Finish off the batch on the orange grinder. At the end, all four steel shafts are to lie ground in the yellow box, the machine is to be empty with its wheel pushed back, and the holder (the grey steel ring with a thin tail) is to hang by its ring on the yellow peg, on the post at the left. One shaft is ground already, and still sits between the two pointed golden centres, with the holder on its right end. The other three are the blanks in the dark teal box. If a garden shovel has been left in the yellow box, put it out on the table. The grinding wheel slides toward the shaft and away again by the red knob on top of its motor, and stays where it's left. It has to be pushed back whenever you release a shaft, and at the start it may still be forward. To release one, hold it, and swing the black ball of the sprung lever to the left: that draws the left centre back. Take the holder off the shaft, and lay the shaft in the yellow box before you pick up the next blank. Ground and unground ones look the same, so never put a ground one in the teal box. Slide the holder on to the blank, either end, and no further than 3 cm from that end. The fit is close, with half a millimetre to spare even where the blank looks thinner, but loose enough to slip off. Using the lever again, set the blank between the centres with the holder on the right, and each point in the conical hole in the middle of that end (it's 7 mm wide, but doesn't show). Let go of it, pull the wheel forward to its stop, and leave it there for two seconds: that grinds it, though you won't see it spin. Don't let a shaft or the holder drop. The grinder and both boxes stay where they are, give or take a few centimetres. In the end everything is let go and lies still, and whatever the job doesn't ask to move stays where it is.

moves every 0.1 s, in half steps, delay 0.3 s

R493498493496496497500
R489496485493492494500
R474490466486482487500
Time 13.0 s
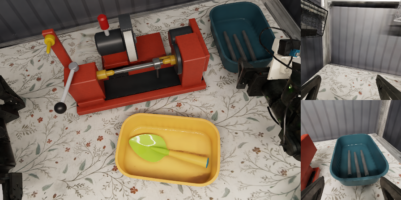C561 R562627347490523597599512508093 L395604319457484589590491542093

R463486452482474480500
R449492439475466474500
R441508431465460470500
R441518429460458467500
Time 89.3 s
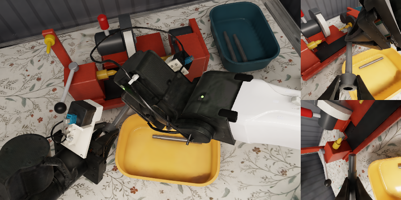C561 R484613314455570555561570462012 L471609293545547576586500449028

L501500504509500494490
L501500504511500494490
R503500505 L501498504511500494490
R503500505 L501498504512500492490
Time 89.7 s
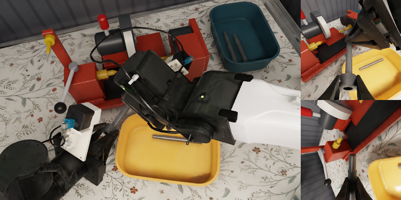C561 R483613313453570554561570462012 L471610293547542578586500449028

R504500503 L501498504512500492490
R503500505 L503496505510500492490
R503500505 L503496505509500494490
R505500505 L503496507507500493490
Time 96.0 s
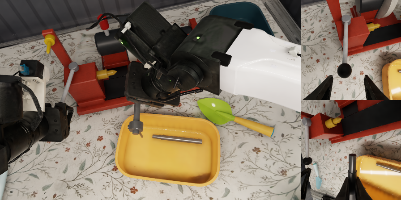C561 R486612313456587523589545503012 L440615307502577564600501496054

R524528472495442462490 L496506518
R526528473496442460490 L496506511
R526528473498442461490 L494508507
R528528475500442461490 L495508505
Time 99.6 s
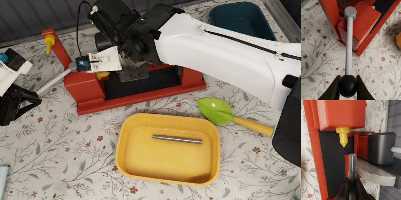C561 R474621345470584546488449585012 L420619318541578547576498435028

R504552503491494492490 L503498505
R502548498491494492490 L503498505
R503546496491494492490 L503498505
R503544496491494492490 L503498505
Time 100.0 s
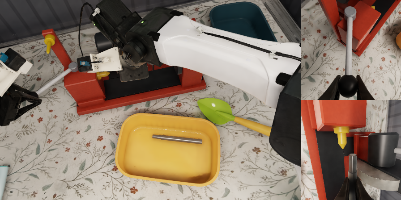C561 R474623346470584546489449585012 L420619318541578547576499435028

R505546495492494490490 L503498505
R505546495492494490490 L503498505
R505546495492494490490 L503498505
R505544495492494490490 L503498505
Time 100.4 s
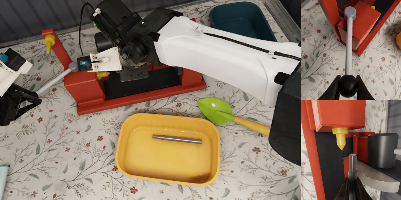C561 R473623346469583546489449585012 L420619318542578547576499435028

R505540495492496490490 L503498505
R505526495493496493490 L503498505
R505510495496498497490 L503498505
R503498495 L503498505
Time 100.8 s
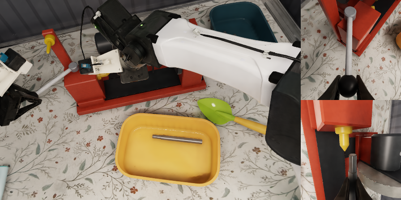C561 R473628346471585543486451586012 L420619318542578547576499435028

R502494498 L503498505
R502492498 L503498505
R500490500 L503498505
R500490500 L503498505
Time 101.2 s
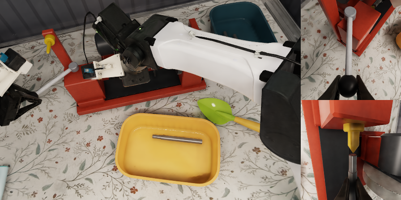C561 R474630346472586542484453587012 L420619318542578547576499435028

R500490500 L503498505
R500490500 L503498505
R500490500 L503498505
R500490500 L503498505
R500490500 L503498505
R500490500 L503498505
R500490500 L503498505
R500490500 L503498505
R500490500 L503498505
R500490500 L503498505
R500492500 L503498505
R500494500 L503498505
L503498505
L503498505
L503498505
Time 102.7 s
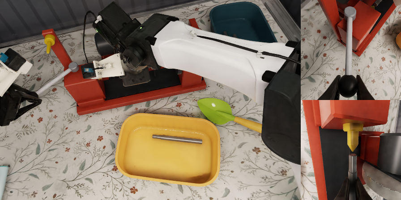C561 R474628346471586542484452587012 L420619318542578547576499435028

L503498505
L503498505
L503498505
L503498505
L503498505
L503498505
L503496505
L506498501502496500500
L511498498502492500500
L518498491502480500500
L526498485500468500500
L533498480498458502500
L537498479498454502500
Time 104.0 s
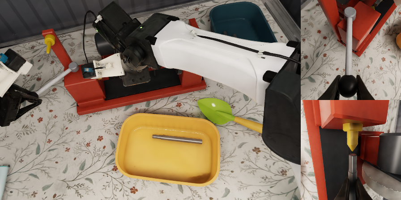C561 R474628346471586542484453587012 L420619318541577549577499437028

L539498481498450502500
L538496483498450500500
L536496485498450500500
R496498501 L533496490498454498500
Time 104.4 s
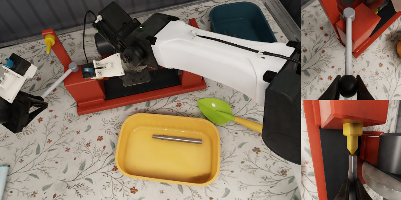C561 R474629346472586542484453587012 L426619314530577556588501452028

R496498501 L524496493500460498500
R496498501 L519496496500464498500
R493496503 L515496497502468498500
R493496503 L513496498502470498500
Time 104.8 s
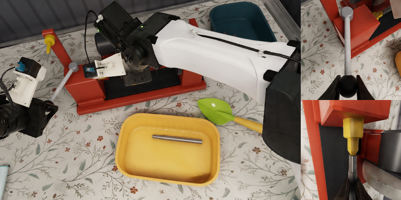C561 R475629346472587541484453587012 L432619312518578560595501470028

R491496502 L513496498502470498500
R489496502 L511496498502472498500
R489496502 L508496500502474498500
R489496502 L502496500502478498500
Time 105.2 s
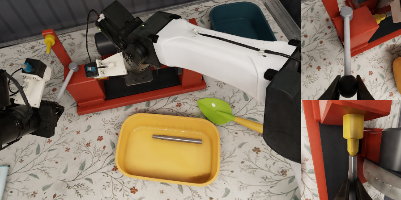C561 R476629346473587541484454587012 L435619311510578561598502482028

R489496502 L498496502502484498500
R489496502 L496496501502486498500
R491496502 L494496501502488498500
R491496502 L494496501502488498500
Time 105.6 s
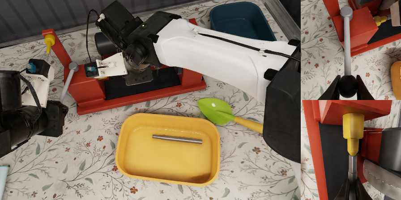C561 R476629346473587541484454587012 L437619311507578562599502487028

R491496502 L494496501502488498500
R492496500 L494496501502488498500
R491496502 L492496500502490498500
R491496502 L492496500502490498500
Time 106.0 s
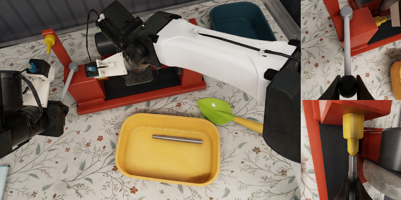C561 R476629346473587541484454587012 L437619311507578562599502487028

R491496502 L492496500502490498500
R491496502 L492496500502490498500
R491496502 L492496500502490498500
R491496502 L492496500502490498500
R493496503 L492496500502490498500
R494496501502500502506 L491496502502490498500
R496498501 L492496500502490498500
R498498502502500502514 L492496500502490498500
R500500500500498502514 L492496500502490498500
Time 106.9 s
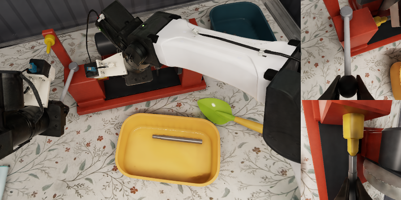C561 R476629346473587541484454587012 L437619311506578562599502488028

R506502499498500502518 L492496500502492498500
R533514497491504496509 L492496500502492498500
R548512494486514499505 L492496500502492498500
R552506486482520507500 L491496502502492498500
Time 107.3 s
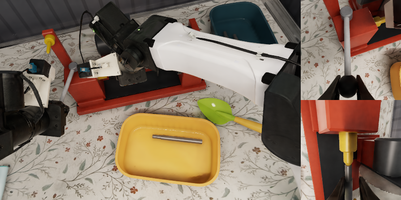C561 R470626346467583545485448584030 L437619311506578562599502488028

R553494480480528516500 L492496500502494498500
R556492475478534520500 L492496500500494498500
R562508466470536518500 L494496501
R564530464464536515500 L496496501
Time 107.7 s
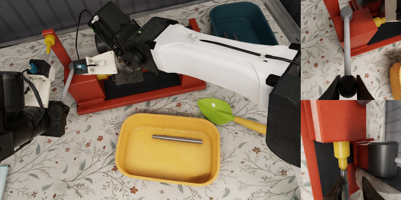C561 R468621347460577549496445583034 L438619311506578563599501489028

R558538475461534512500 L496496501
R551536488461534512500 L496496501
R543526509460536514510 L496496501
R540518526460536514510 L496498501
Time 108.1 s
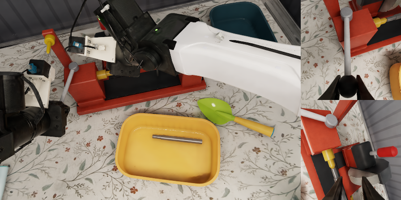C561 R469609345450567555524450583034 L438619311506578563599501489028

R535506540462536517511 L496498501
R535512550462538517506 L496496501
R538544555457538512509 L496498501
R533570558454536507506 L496498501
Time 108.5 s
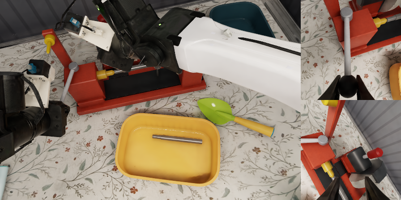C561 R466597348443558558542460581047 L438619311506578563599500489028

R529586557452536506508 L496498501
R530588555452536506505 L496498501
R533618550452536506500 L496498501
R534644546454536507500 L496498501
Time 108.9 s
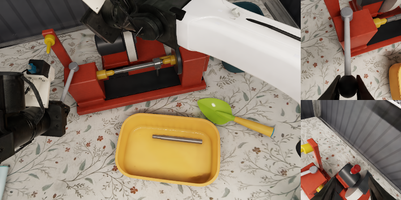C561 R462583358439546565563479575058 L438619311506578563599500490028

R538654536458528496500 L496498501
R543652529462520484500 L496498501
R548644524466514475500 L496498501
R551636521469512471500 L498498502
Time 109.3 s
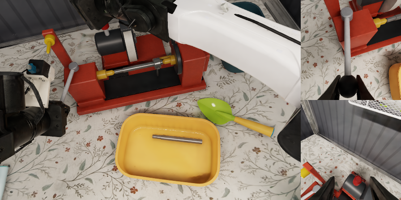C561 R460583362438541567572496569060 L438619311506578563599500490028

R553636519470512467500 L496498499
R553640519468510465500 L496498499
R542648525469512471500 L498498500
R525638519472512478500
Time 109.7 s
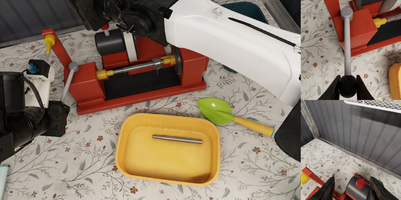C561 R460584363438540567573500568060 L438619311506578563599500490028

R509606508478508485500
R497568504486504491494
R495540503491502494494
R493530503493500494500
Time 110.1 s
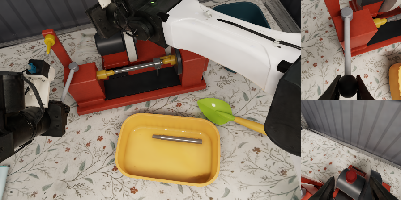C561 R463603369446551567578501563059 L438619311506578563599500490028

R493524503493500493500
R493516503495500493500
R498510500495500493500
R498514498493498493500
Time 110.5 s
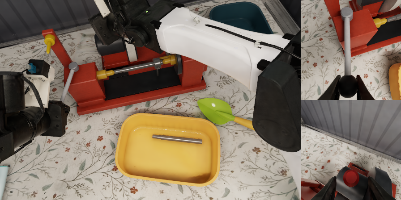C561 R462608370446552566578502562054 L438619311506578563599500490028

R498518500493498493500
R498518500493498493500
R501520496491498492500
R504514493491498492500
